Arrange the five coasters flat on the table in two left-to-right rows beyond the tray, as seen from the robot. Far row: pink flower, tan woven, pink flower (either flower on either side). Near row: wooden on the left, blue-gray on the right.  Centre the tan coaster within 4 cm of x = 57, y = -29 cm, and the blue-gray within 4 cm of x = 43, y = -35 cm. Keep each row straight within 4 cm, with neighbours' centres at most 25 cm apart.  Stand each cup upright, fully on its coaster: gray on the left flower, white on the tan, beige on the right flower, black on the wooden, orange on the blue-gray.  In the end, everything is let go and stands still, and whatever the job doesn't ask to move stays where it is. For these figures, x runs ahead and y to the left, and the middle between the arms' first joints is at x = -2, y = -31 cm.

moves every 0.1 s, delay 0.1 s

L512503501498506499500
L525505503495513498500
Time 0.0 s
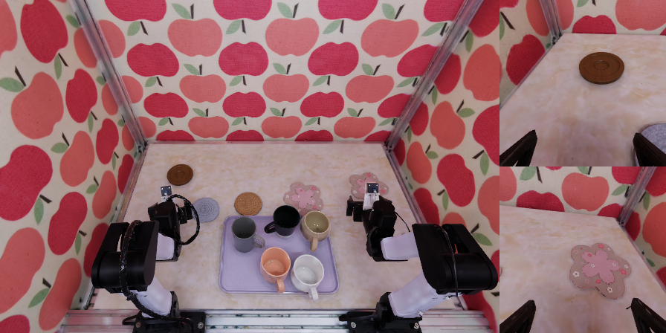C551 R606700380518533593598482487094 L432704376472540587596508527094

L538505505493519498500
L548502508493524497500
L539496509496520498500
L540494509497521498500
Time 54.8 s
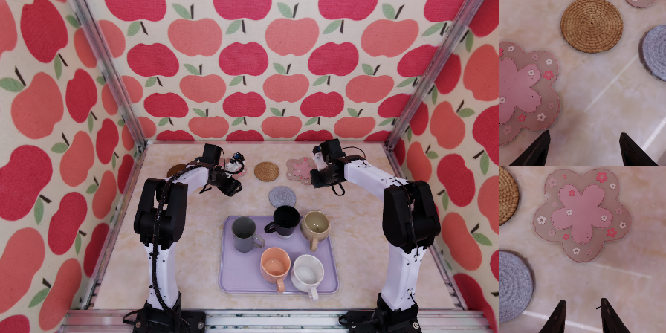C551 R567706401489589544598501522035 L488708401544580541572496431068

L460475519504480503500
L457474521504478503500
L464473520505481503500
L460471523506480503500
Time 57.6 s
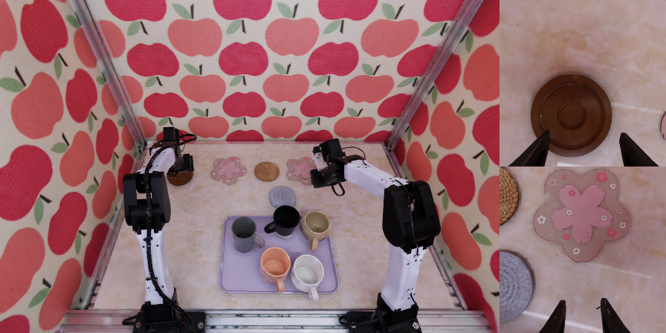C551 R567706401489589544598501522035 L433708420493589545598499519068

L487489508504495503500
L488489508504496503500
L488489508504496503500
L488489508504497504500
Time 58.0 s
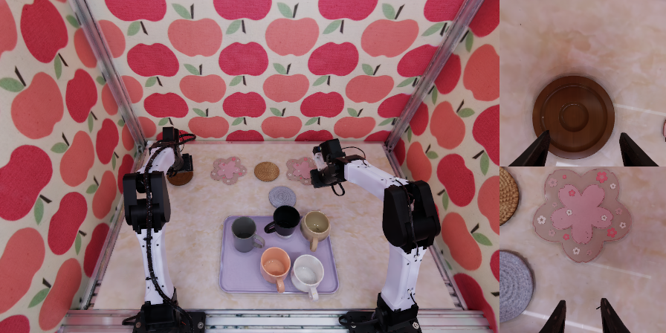C551 R567706401489589544598501522035 L432708421492589545598499520068

L490490507503497503500
L493494504502498502500
L497496503
hold
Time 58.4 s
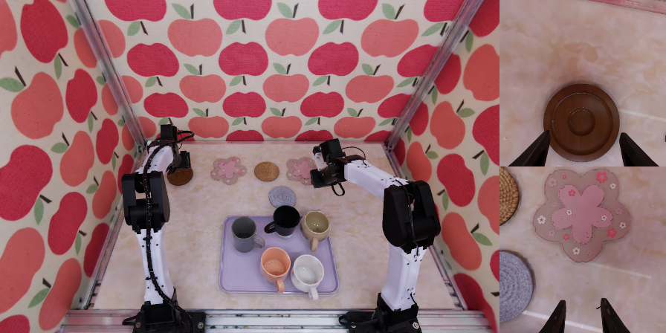C551 R567706401489589544598501522035 L429706422488588547597501523068

hold
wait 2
L497503512
L493508523500499500500
L490518532501498500500
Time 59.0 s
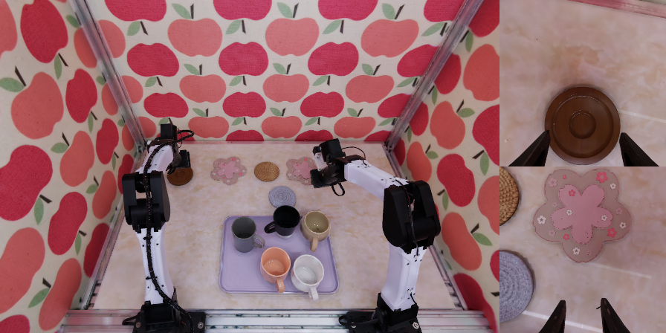C551 R567706401489589544598501522035 L428705427488586549597501523068

L490528530
L492526519498498500500
L495525511
L497524505500499500500
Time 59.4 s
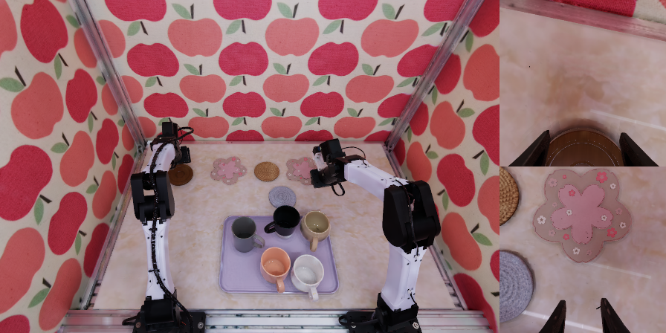C551 R567706401489589544598501522035 L426714436487586549597501525068

L498521503
L499522503
L499526498499500500500
L500530496
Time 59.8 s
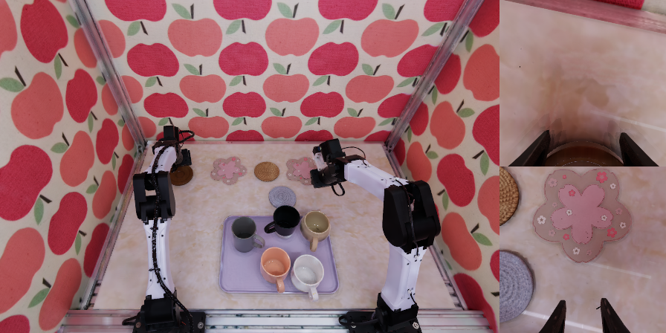C551 R567706401489589544598501522035 L425719437486585550597501525068

L500527495
L500523494
L501525490495500499500
L502527489494500499500
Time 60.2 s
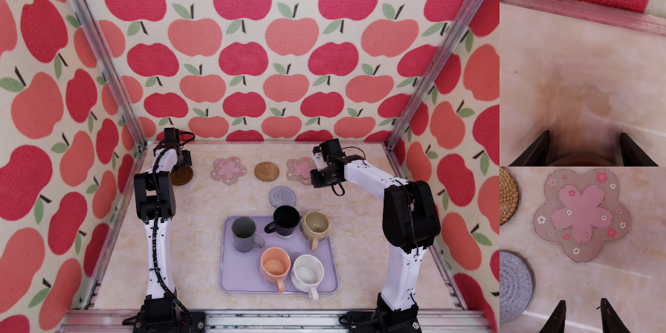C551 R567706401489589544598501522035 L425720439485584553597501526068

L503525484495500499500
L504525480496500499500
L506524472494499498500
L507524465491497497500
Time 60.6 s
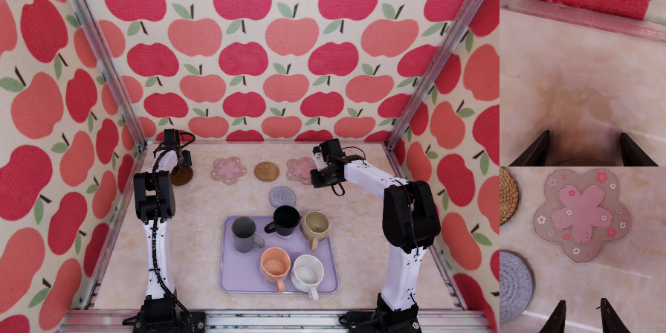C551 R567706401489589544598501522035 L424720440484581557597501526068

L508523458489490496500
L509524451487484495500
L512524444486478495500
L516524440485475495500
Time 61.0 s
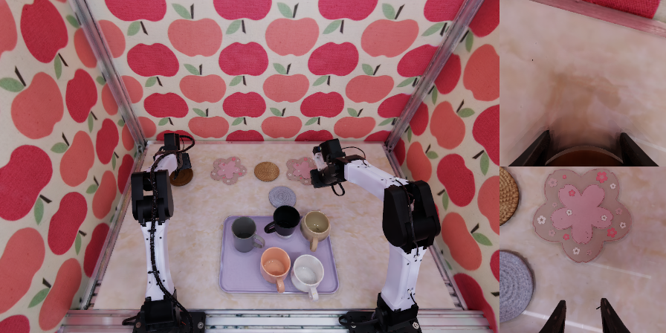C551 R567706401489589544598501522035 L423720435479580556593499536068

L522525437485474494500
L525528436484474493500
L527529435484474493500
L529529434484475492500
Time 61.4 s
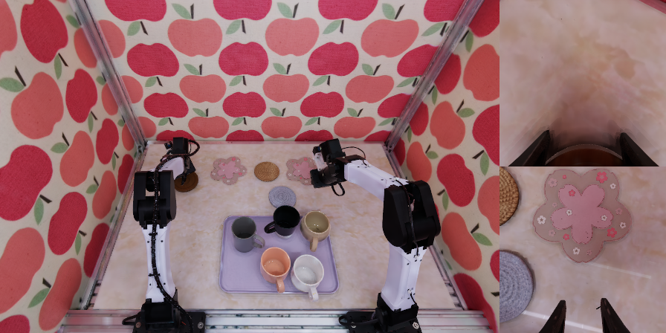C551 R567706401489589544598501522035 L427720424467581548580497560068

L532528432483476492500
L534527431482476491500
L535527431482477491500
L536527430482477491500
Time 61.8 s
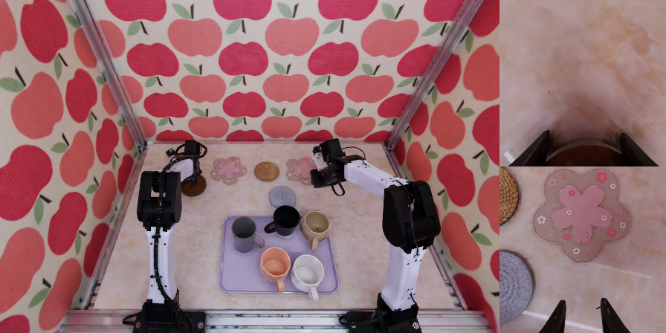C551 R567706401489589544598501522035 L433719417461583540566494575068

L528527438482484492500
L529524439482484491500
L531523438482482491500
L536523434482480490500
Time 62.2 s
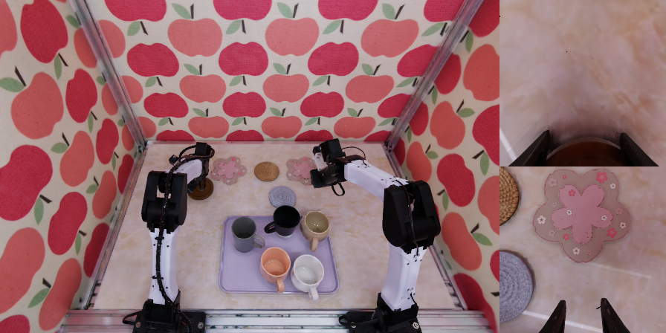C551 R567706401489589544598501522035 L440719409458585531548492587068

L541522433482479490500
L544520435482479488500
L544520437482478488500
L545519441482479486500
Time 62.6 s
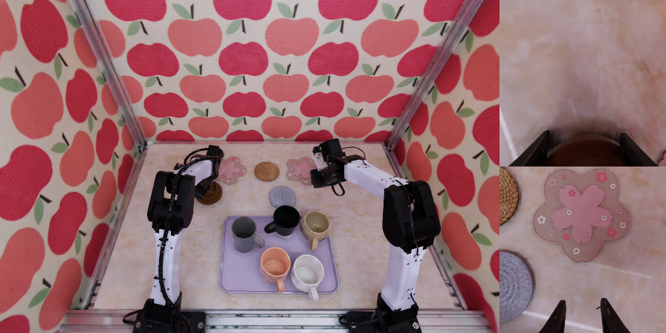C551 R567706401489589544598501522035 L450719401458588522530491595068

L546519446483479486500
L546518455484481485500
L545517461484483486500
L546515466485486484500
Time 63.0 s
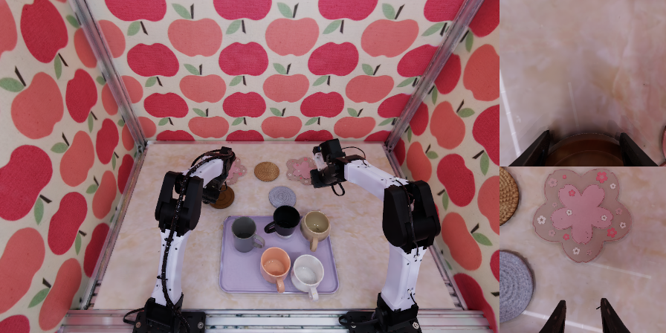C551 R567706401489589544598501522035 L461720395466593513514492599068

L547514470485489483500
L547514474486492482500
L543513477487495483500
L533514477488497487500
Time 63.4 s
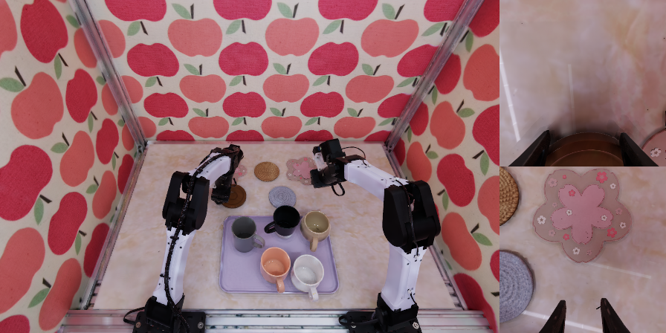C551 R567706401489589544598501522035 L474720395482598507502493600068

L529513478488498488500
L526515480489499490500
L525516481489500490500
L523515481490501492500
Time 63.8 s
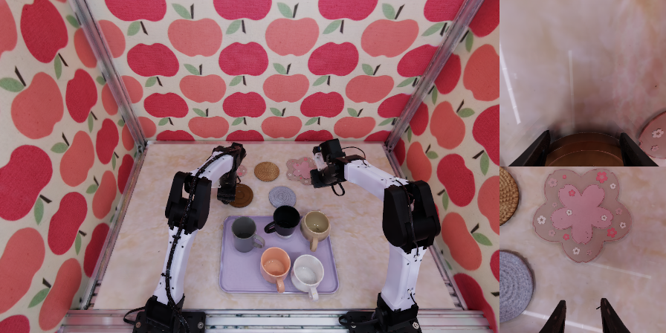C551 R567706401489589544598501522035 L478720395490599506499494600068

L521514480490501493500
L520516481491502494500
L520516482491502494500
L520515483491502494500
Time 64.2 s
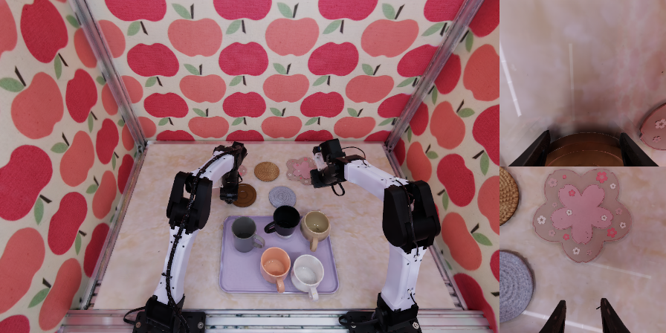C551 R567706401489589544598501522035 L482721396495600505499495600068

L520515484491502494500
L517515483491502495500
L513514482492502496500
L511514481492502497500
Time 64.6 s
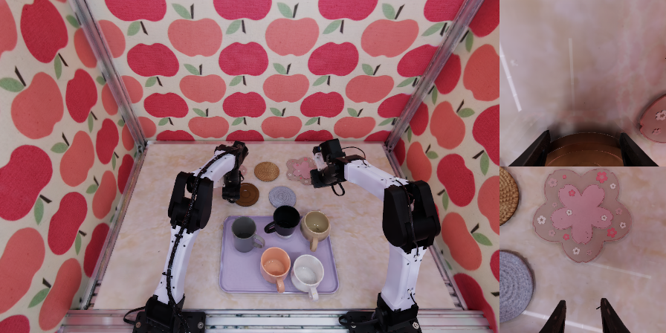C551 R567706401489589544598501522035 L484721397499600505499495600068

L510514481492502498500
L500500500500500500500
hold
hold
hold
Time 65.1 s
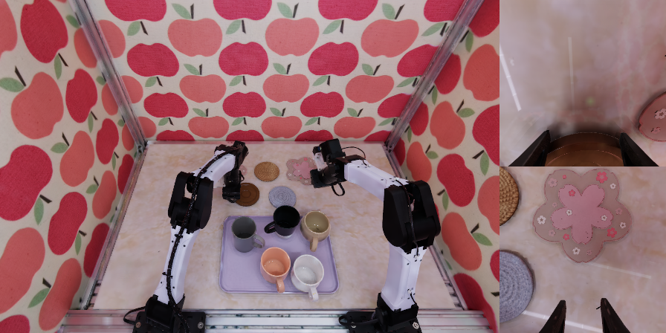C551 R567706401489589544598501522035 L485721397499600506499494600068

L500501498
L500501497
L500501497
L500501497
L500501497
L500501497
L500500498
L500501498
L500501498
L500501498
L500501498
L499500498
L499500498
L499500498
L500500498
L499500498
L500500498
hold
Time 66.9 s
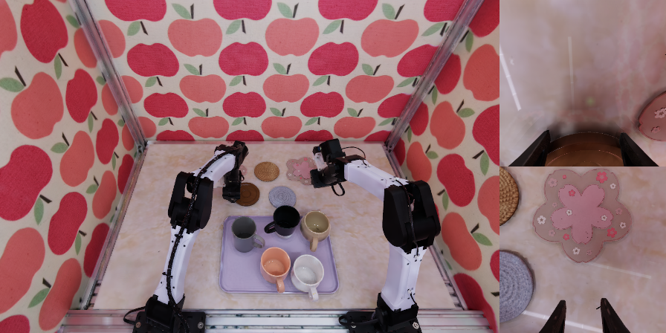C551 R567706401489589544598501522035 L485721397500600505499495600068

hold
hold
hold
hold
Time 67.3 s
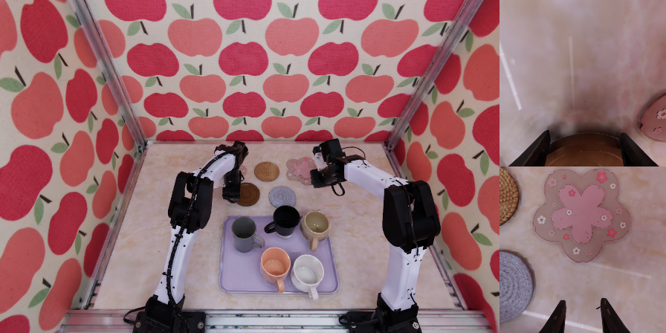C551 R567706401489589544598501522035 L485721397500600505499495600068

hold
R501495492502499498500 L495486497499500501500
R502490484505498497500 L489473494497501501500
R502490484505498497500 L490472495
R502479476507496496500 L490467496500500500495
R502469474510495495500 L491464494500500499495
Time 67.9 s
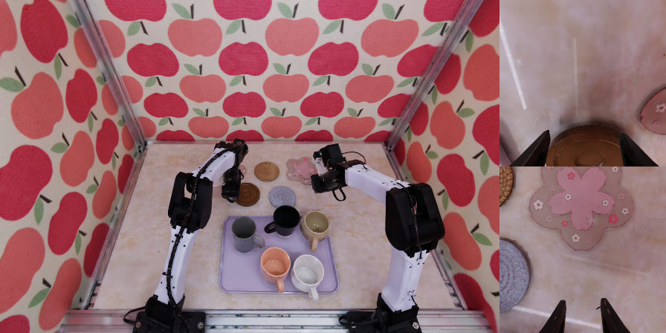C551 R567707396491589545597498523035 L484717394498600500499500600066

R503471469510495495500 L491460496
R503471466510495494500 L491455493503500498491
R504473466510495494500 L489454488503500498495
R505477465508495494500 L488455484503500498491
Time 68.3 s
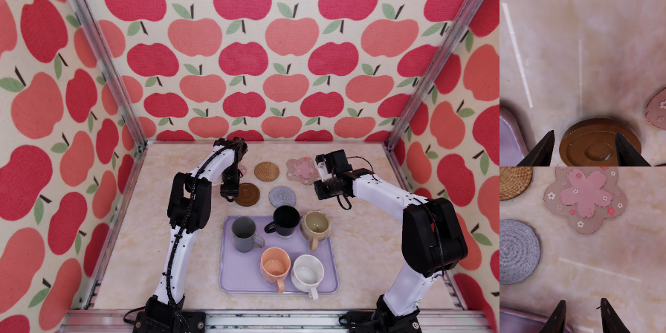C551 R568699384493586551596492527035 L483711391498600497499503600056

R506478463509495494500 L488470482501500498491
R506478462509494494500 L487487482500500499491
R506482462508495493500 L487498484500500499491
R505484464508495494500 L491497493502500499491
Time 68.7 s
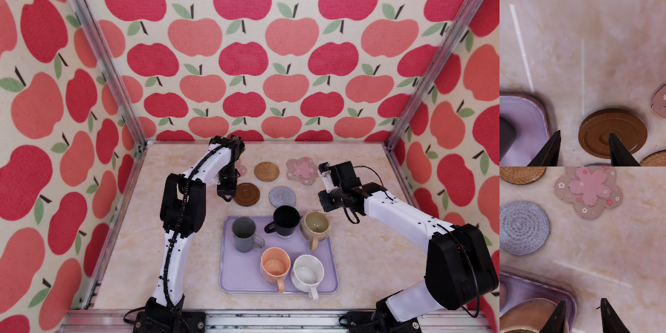C551 R569694374493583556594487531035 L481708385498600494499506600045

R505490466507496494500 L494489503505500498492
R507496468505496494500 L497483509508500497500
R507497474505497494500 L496482508507500497500
R506498481503498495500 L496483508507500497500
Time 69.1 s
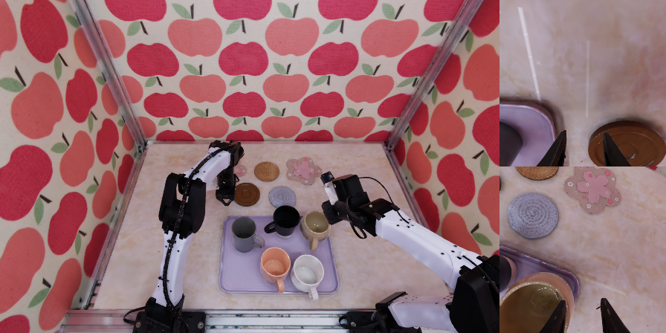C551 R569690363493578562592481535035 L480710383497600492499508600036

R505499483503498496500 L496483507506500498500
R504500485502498496500 L496485506506500498500
R504502485502498497500 L498490503504500499500
R504501486502499497500 L499497501
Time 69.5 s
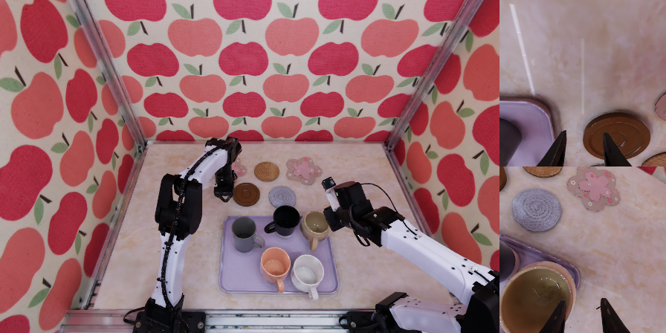C551 R569689359493577564590478537035 L479705384500600497499503600036

R504501487502499497500 L500502500
R503501487502499497500 L500504500
R504501488502499498500 L500504499
R505502490 L499503499
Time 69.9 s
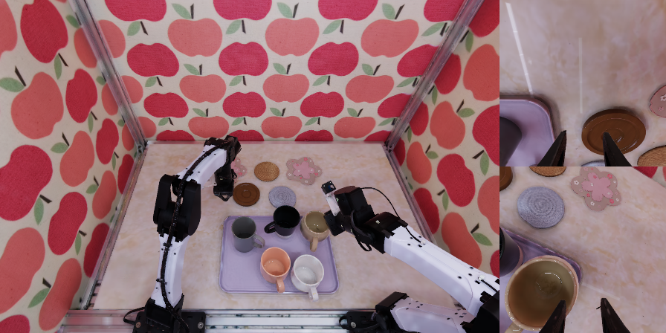C551 R569689356492575565589476538035 L479705385500600498499502600036

R505502493 L499503499
R504502495 L500503500
R504503496 L500502500
R504503496 L500502500
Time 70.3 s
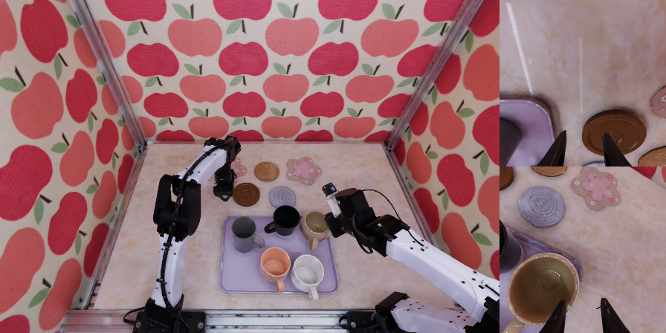C551 R569689355492575566589476538035 L479705385500600498499502600036

R504503496 L500502500
R503502496 L500502500
R502500498 L499502500
L500502500
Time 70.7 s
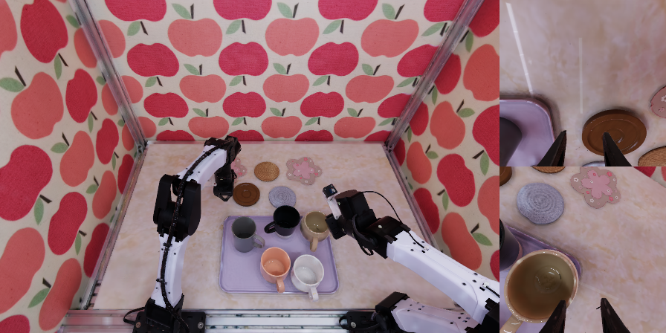C551 R570689354493575566589475538035 L479705385500600498499502600036

L500502500
L500502500
hold
hold
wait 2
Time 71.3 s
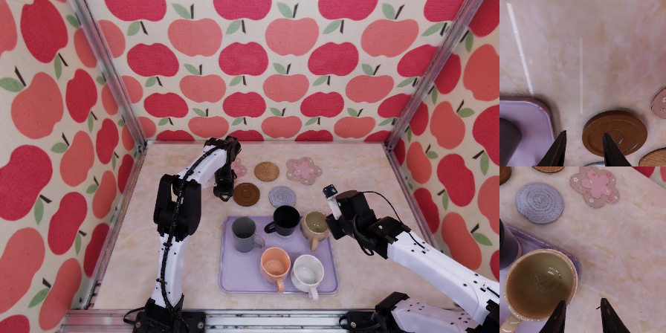C551 R570689354493575566589475538035 L479706385500600498499502600036

hold
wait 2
R494506511501500501500 L499496497500507503500
R489512523502499501500 L498492493500513505500
R488522525 L499487489500520507500
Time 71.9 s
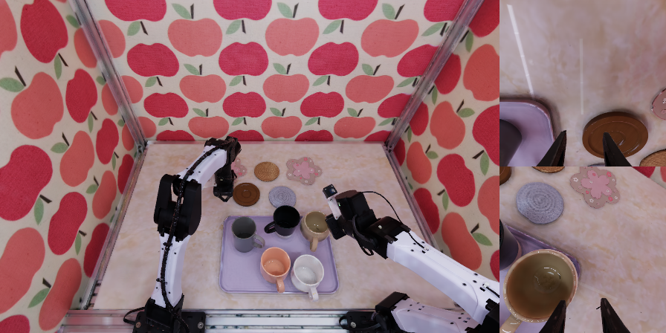C551 R569691356494575565589475538035 L478706384498600497502503600036

R490527523 L501483485501524508500
R494523514502500502500 L503478482502527509500
R496518509501500502500 L503474481503527509500
R497508507502500502500 L501471481505527509500
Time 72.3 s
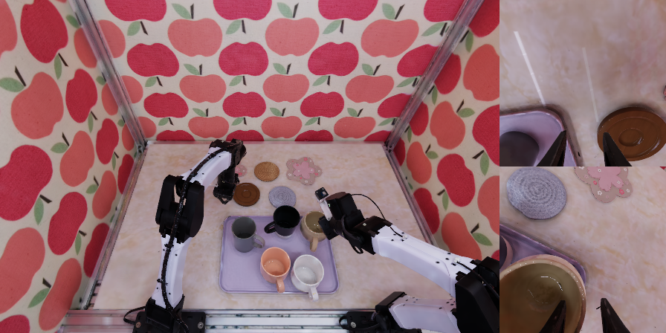C551 R568700358495577564588473540035 L480705381490599498522504597036

R497503507502500503500 L500471482506527508500
R498500506502500502500 L500474483506527508500
R498500506 L501475486507527508500
R498501505 L502476488509527507500
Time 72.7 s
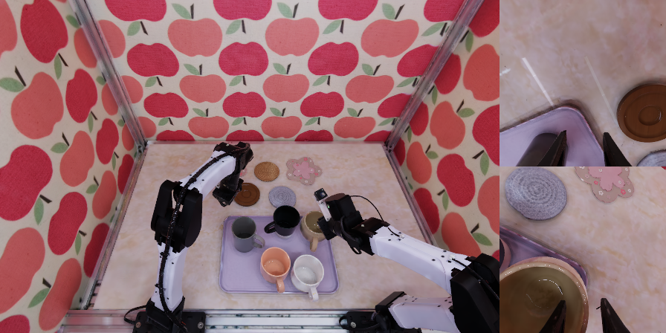C551 R568701359494576565588473539035 L481699375482598504548505587036

R498501504 L503477489509527507500
R499501503 L503477490510528506500
R499501502 L504477492511528506500
L504479491512528505500
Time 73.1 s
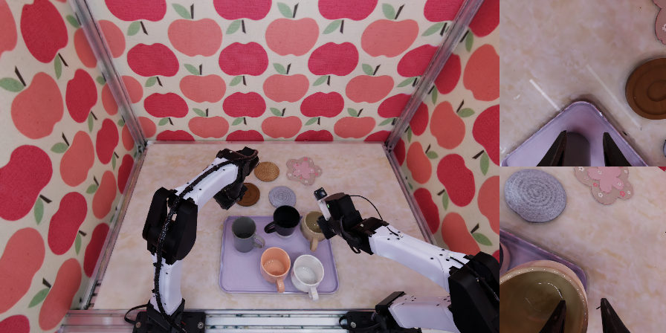C551 R567701360494576565588474539035 L482695370478597513567505574036

L505479492512527505500
L506479492513527504500
L506479493514527504500
L506481492514527503500
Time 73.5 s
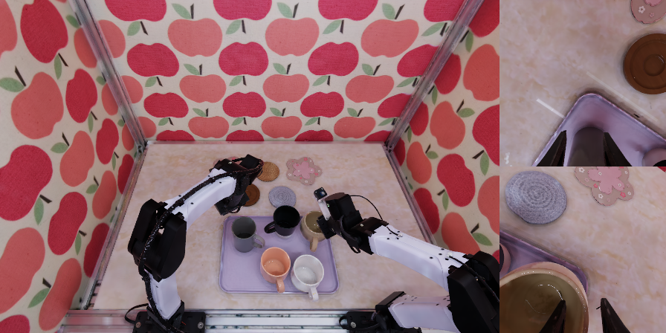C551 R567702360493575565588474539035 L484691364479594527586505551036

L507480493514527502500
L508481494514527501500
L509481494515527501500
L510483493515528500500
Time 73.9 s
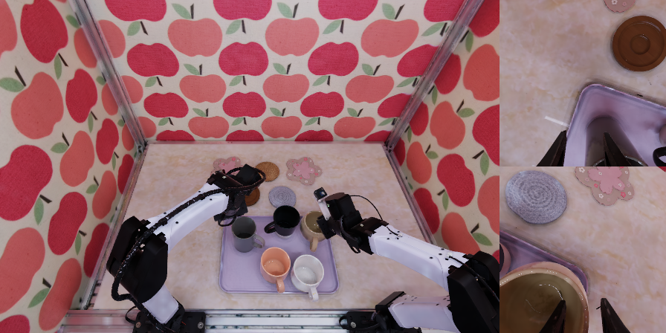C551 R567702360493576565588474539035 L485688358485591538596505528036

L511482494515528500500
L511483494515528499500
L513483494515528497500
L514485492515528496500
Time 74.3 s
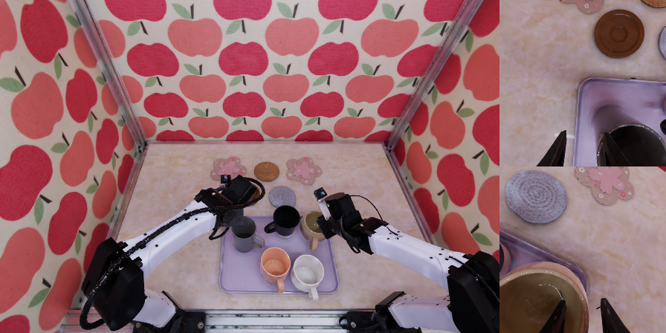C551 R567702360493576565588474539035 L485686353494587549600505503036

L516484492514528495500
L517486496512522494500
L517486498511519494500
L517488498510518494500
